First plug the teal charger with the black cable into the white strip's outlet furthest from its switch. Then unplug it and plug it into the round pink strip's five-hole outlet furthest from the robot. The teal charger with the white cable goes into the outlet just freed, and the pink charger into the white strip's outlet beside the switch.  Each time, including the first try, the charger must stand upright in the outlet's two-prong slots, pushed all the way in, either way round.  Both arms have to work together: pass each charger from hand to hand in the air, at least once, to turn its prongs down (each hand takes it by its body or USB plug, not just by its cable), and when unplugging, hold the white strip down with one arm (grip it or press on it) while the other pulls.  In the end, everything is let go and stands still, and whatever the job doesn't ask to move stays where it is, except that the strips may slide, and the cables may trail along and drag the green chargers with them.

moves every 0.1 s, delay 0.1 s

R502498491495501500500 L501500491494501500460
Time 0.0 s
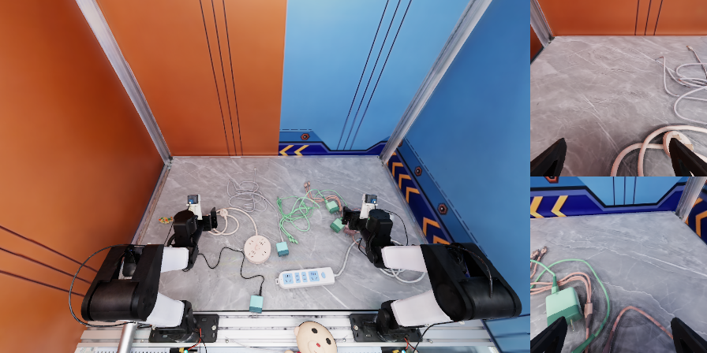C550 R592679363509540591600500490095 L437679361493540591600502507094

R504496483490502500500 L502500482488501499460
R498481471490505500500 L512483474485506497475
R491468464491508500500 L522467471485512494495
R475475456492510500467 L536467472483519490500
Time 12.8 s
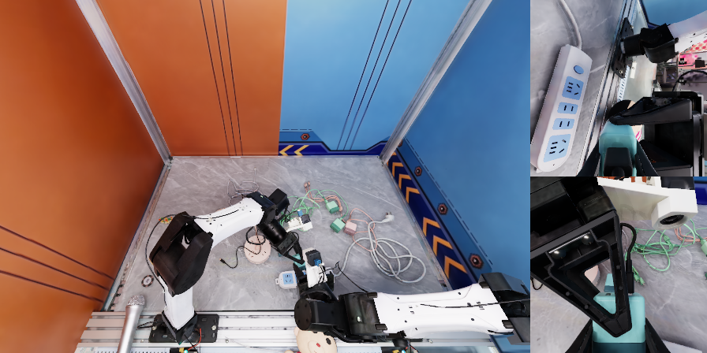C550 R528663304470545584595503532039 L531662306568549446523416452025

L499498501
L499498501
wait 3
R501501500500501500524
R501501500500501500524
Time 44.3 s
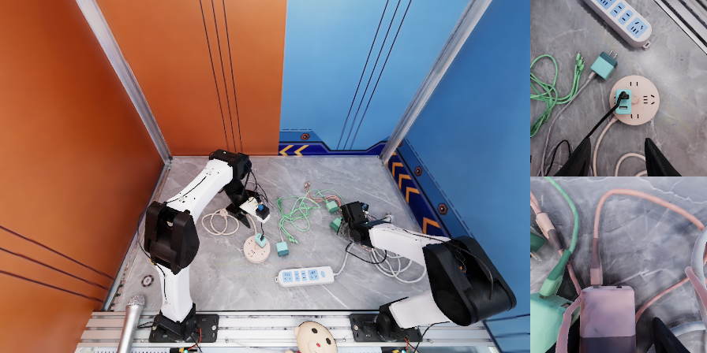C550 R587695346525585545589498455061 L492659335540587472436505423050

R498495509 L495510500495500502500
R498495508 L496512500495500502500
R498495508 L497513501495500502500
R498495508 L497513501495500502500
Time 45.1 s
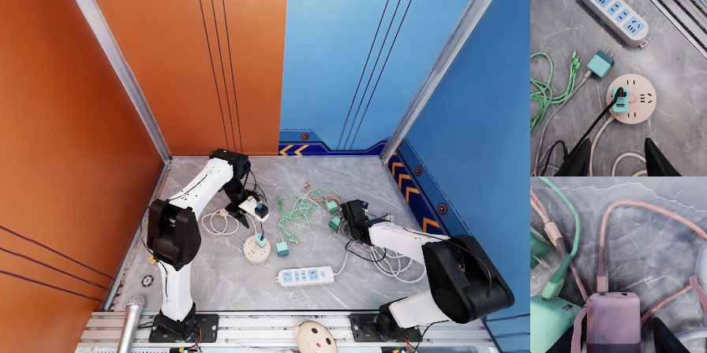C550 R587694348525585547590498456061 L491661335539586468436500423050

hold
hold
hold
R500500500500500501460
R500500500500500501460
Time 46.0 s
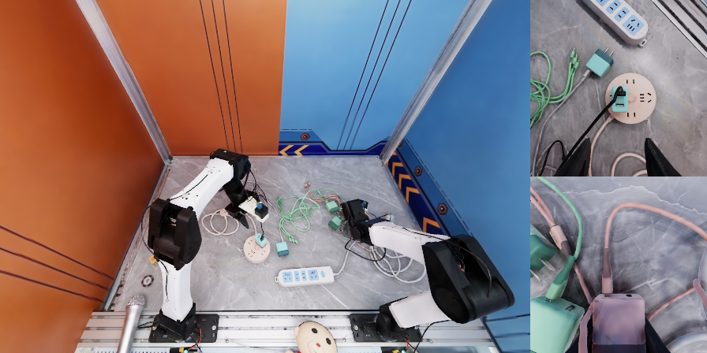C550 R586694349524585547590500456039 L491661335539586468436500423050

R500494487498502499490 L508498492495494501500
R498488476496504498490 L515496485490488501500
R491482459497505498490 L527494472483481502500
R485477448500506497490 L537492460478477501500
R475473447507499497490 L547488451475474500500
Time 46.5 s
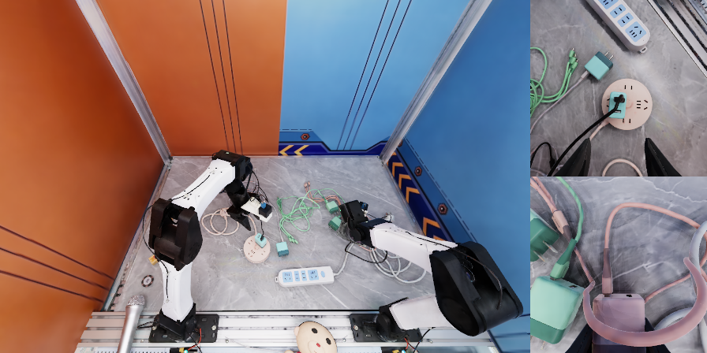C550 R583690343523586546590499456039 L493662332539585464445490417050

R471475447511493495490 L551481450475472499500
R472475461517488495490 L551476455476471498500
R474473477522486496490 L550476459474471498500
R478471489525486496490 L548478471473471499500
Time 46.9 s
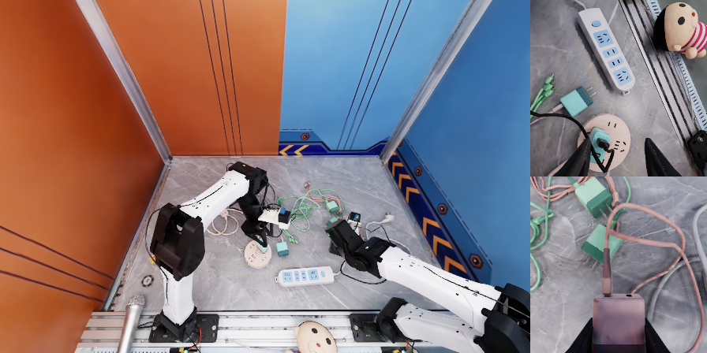C550 R567680328513577562597505474039 L508660317545576453469464412050

R476469495527484497490 L545479481472472500500
R472466497528483498490 L543479500472472499500
R470464498529481498490 L542480514472472499500
R472466498527483499490 L543483530473473499500
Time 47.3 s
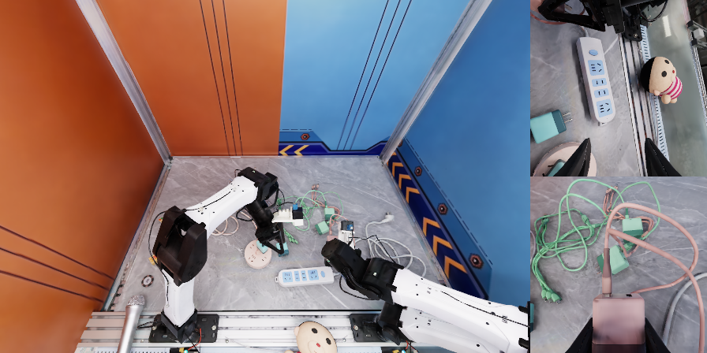C550 R557672324496561579600508499039 L519656315555566449494442419050

R475469498525485499490 L542485536472474499500
R481475499520489500490 L538485537475476499500
R486479500517492501490 L532485534477478498500
R492484501513496502490 L525485526482483498500
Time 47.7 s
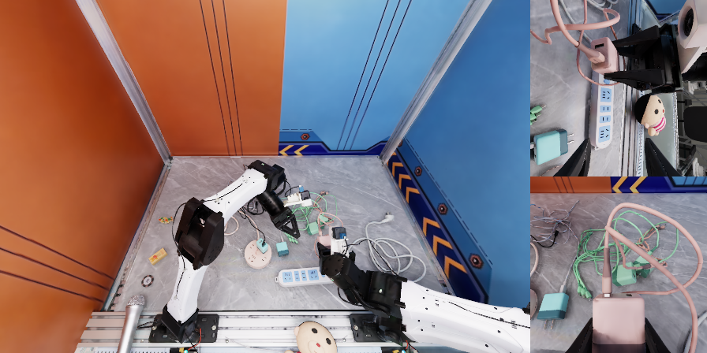C550 R550667322484549586599505516039 L529656326564558449512427432050

R496488500510498502490 L522486521486487496500
R499490501507500503490 L517488515491491495500
R501492501506501503490 L513490511494494495500
R502493501505501503490 L510491507497496495500
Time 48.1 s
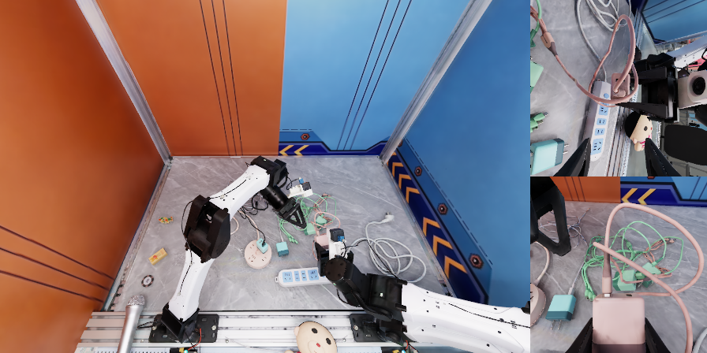C550 R548665321480544587598503521039 L533655332569553451522420444050

R503494501504502503490 L509491506499498494500
R503495501504502503490 L508491504499499494500
R502495501504502502490 L508491503500499494500
R501497501502501502490 L508492503500499494500
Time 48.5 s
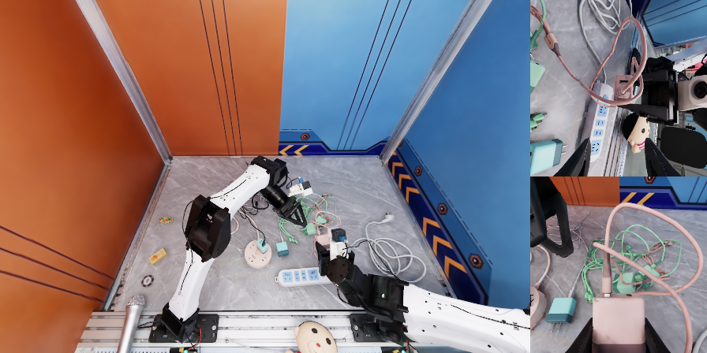C550 R548664321480541589598504520039 L533655333570553452524419446050

L507492503500499494500
L506493502500500495500
L504495501500500496500
R501502500 L503497501
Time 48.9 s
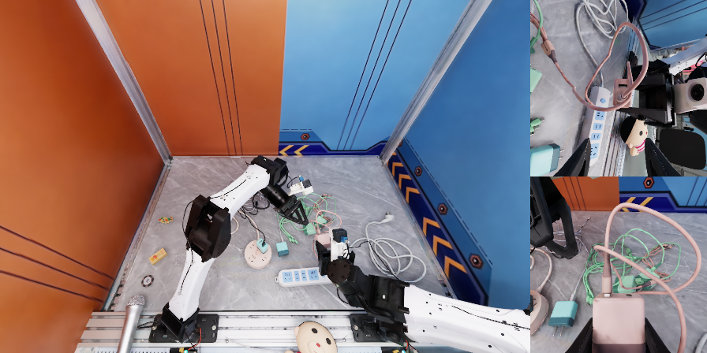C550 R548663321479540589598506520039 L534653334572550452521418447050

R501502500 L502499501
R501502500
hold
hold
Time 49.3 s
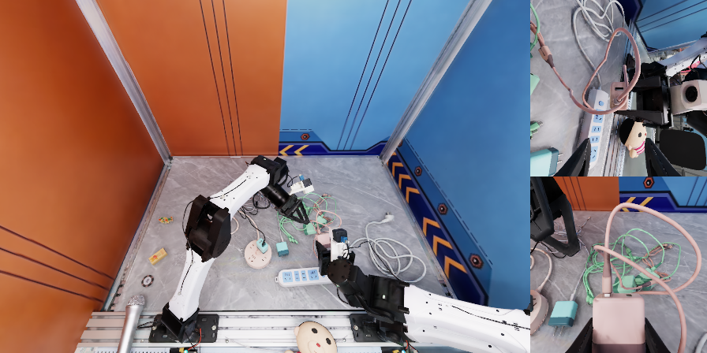C550 R548663321479540589598506520039 L535652334573549452520418447050

L510506494
L520511488
L527517483499500501500
L530515479
L524506484
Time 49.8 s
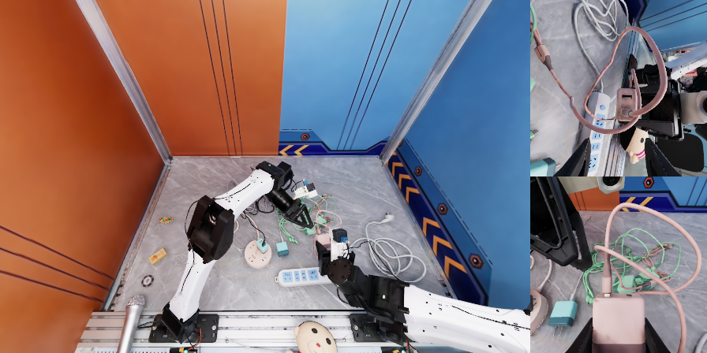C550 R548663321479540589598506520039 L540658331572549451521417449050

L519501490503499499500
L514498492504499499500
L512497493504499499500
L510496493504499499500
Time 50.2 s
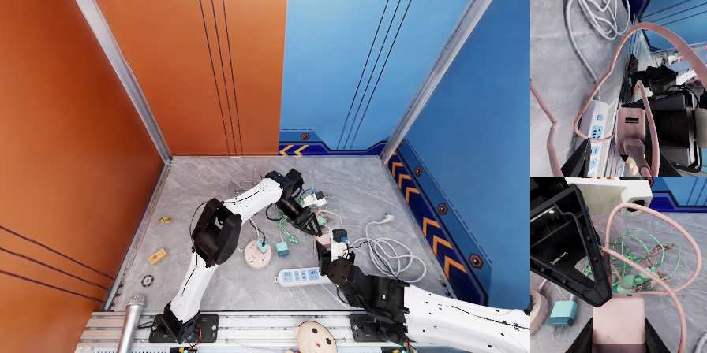C550 R548664321480540589598505520039 L547663328572548450522416451050

L510495492505500499500
R498499500 L507494493505500499500
R498498500 L506494493505500499500
R498498500 L506495493505500499500
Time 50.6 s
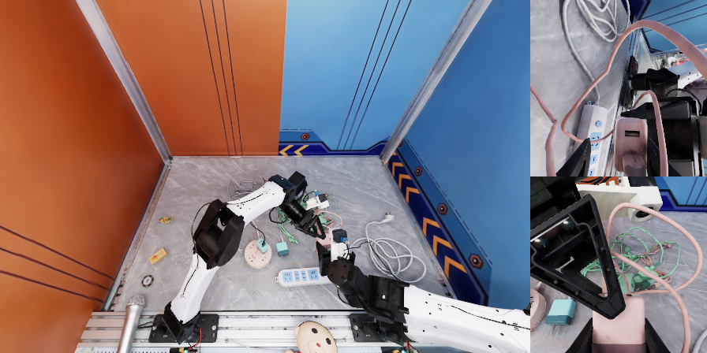C550 R549664321480540589598505520039 L549664326572548449522415451050

R499498501 L506495492506500499500
R499498501 L505494493506500500500
R498498501 L503493494506500500500
R498498500 L502491497506500500500
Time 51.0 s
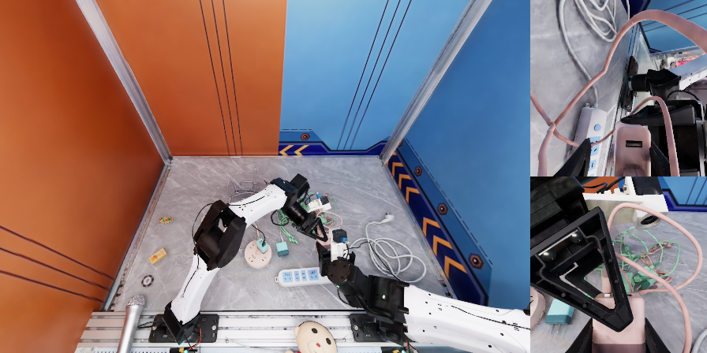C550 R549664321480541589598504520039 L551665325572547449521415452050

R498498500 L500491498506500500460
R498498500 L500491497506500500460
R499496501 L498495501507499501468
R498495501 L498497501506498502475
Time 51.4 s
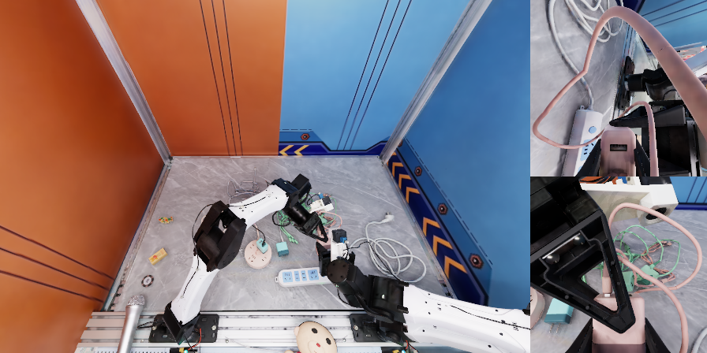C550 R549665321480541589598504520039 L552664323572546448519415451026

R499496501 L498497502506498502475
R499496501 L498498501504498502475
R500498500 L499499501502499501490
hold
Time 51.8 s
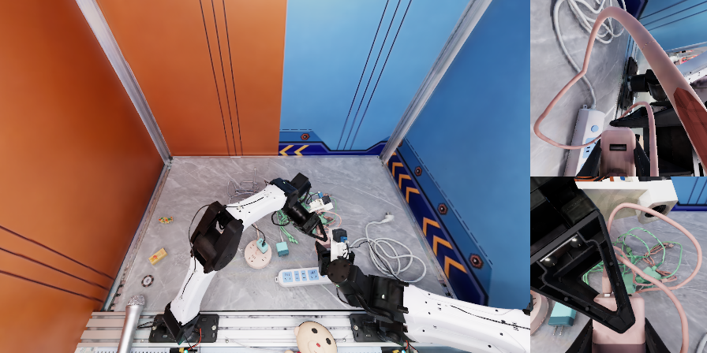C550 R548664322479540589598506520039 L551663324572549451520417448025

hold
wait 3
R501500500500500498524
R502500500500500498524
R501500500500500498521
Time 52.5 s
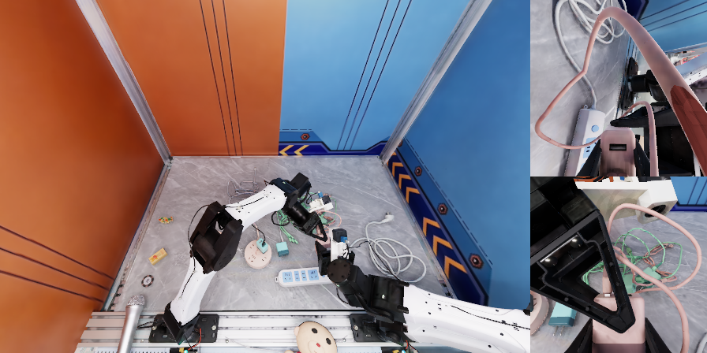C550 R548663322479540589598506520051 L551663324572550452522418447025

R502503499 L501497499
R502505499 L501496498499502497490
R501504499 L501496497499502497490
R513505489498504497500 L501496497499502497490
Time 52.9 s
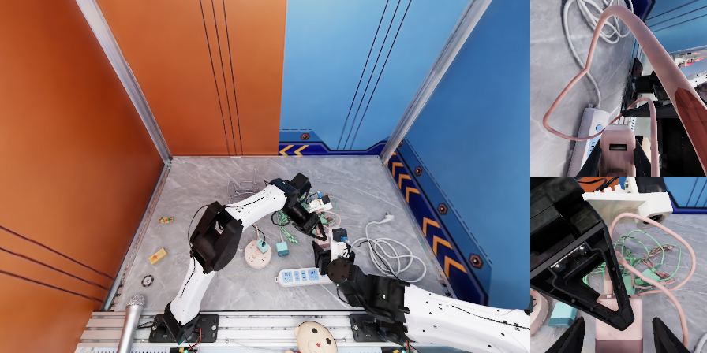C550 R548663322479540590598505520062 L551664325572552453524419447025

R525507478497507494500 L501496497499502498490
R535497465494506492500 L501499498507502498490
R543487459492506491500 L501502498514502499490
R554485461481505491500 L499504495523502500490
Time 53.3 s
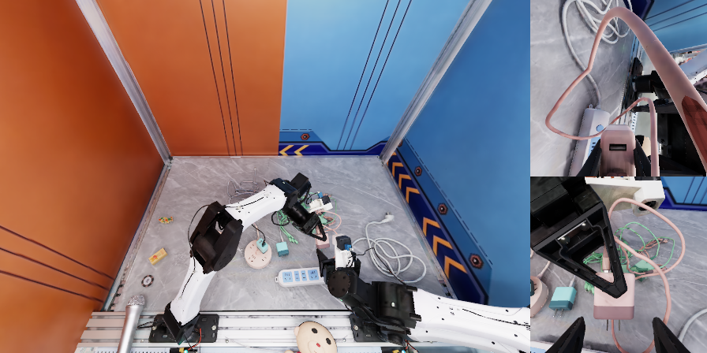C550 R551662314480543588598502521062 L551664324572552453522419445025

R566491465471504490500 L499504493531502501490
R568496475469503489500 L498502492538503501490
R559499477469498489500 L499501494541502501490
R544503482475496490500 L499503495543502501490
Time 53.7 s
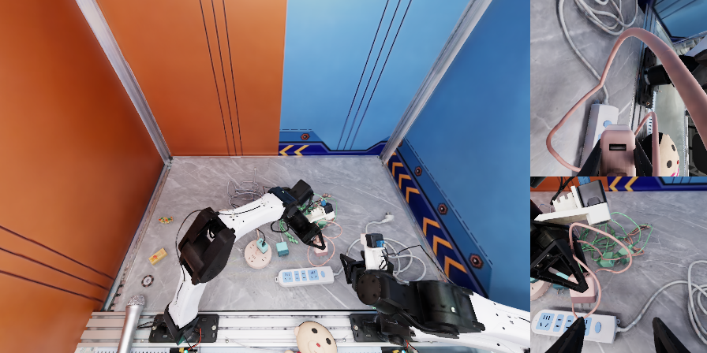C550 R567650307483558580598508516062 L549666318568563463520435427025

R529505485479495492500 L498505497543501501490
R516505488485495496500 L499505499543501501490
R508503492490497499500 L499503500542500501490
R500503493494496501500 L501502501539500499490
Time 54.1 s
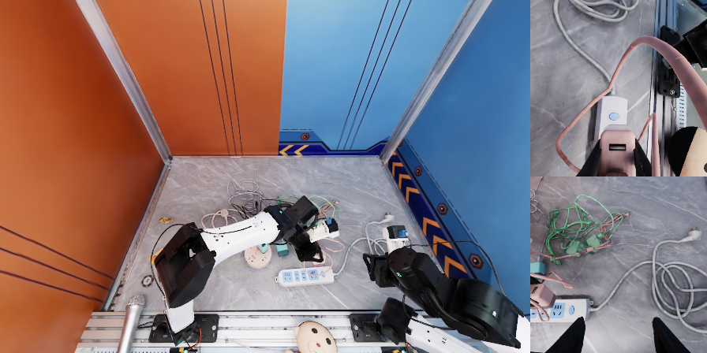C550 R581649305494571570600503506062 L546669308563576485515469406025

R496503494496495502500 L502501501535499498490
R495503495497495502500 L503505505527498498490
R495502497497497502500 L504508508520497497490
R495502497497498502500 L504509511514497498490
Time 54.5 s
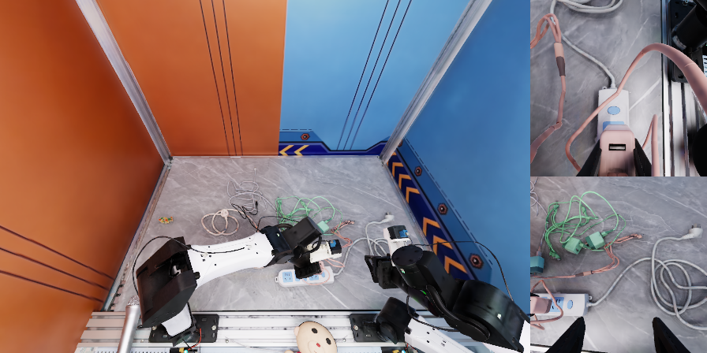C550 R581649304492573568600503509062 L545672303562578498510490401025

R495502498498498502500 L503508511509496498490
R496502498 L505501511508496497490
R498501499 L505499511507496497490
L505498510506497498490
